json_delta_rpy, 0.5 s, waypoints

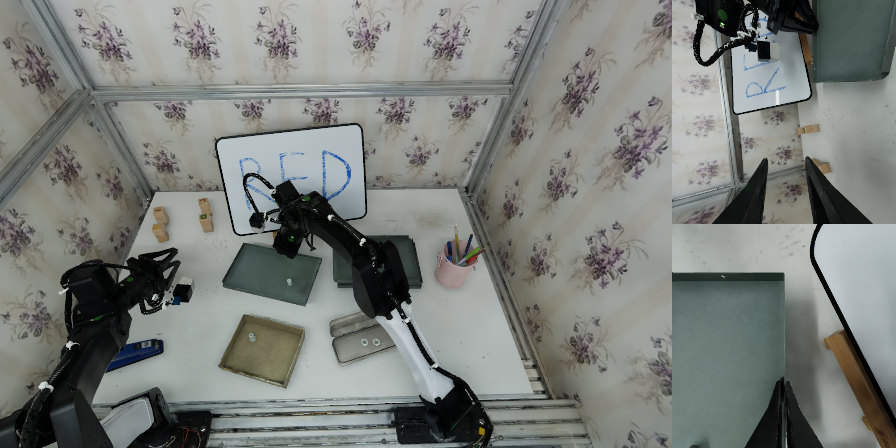R 429 74 82, 15 43 -89, 96 -29 2, 2. L 326 305 196, 87 -42 -25, -23 10 -97, 34. Camera -146 -66 863, 65 -2 -76, -2 -100 0

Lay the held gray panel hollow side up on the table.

{"right": {"position": {"x": -5.7, "y": 1.9, "z": -31.1}, "rotation": {"roll": 1.0, "pitch": 2.0, "yaw": 6.8}, "grip": 0.00}, "left": {"position": {"x": -0.9, "y": 1.7, "z": -5.0}, "rotation": {"roll": -0.1, "pitch": 1.6, "yaw": 0.7}}}
